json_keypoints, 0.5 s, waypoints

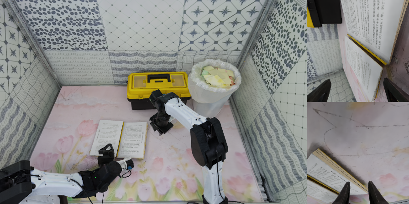R 345 -90 86, -2 16 -99, -71 -70 -10, 29. L 239 140 67, 90 2 -44, -44 0 -90, 82. Camera -111 -64 884, 63 0 -78, 0 -100 0
{"right": {"points": [347.6, -108.7, 204.7, 362.4, -72.8, 88.5, 327.8, -106.9, 83.8]}, "left": {"points": [131.6, 136.9, 118.9, 217.2, 139.7, 20.6, 261.8, 139.5, 112.4]}}

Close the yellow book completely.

{"right": {"points": [347.4, -108.8, 204.8, 362.8, -72.4, 88.8, 327.4, -107.3, 83.9]}, "left": {"points": [139.3, 130.1, 99.3, 227.7, 135.1, 3.2, 269.7, 137.3, 97.4]}}
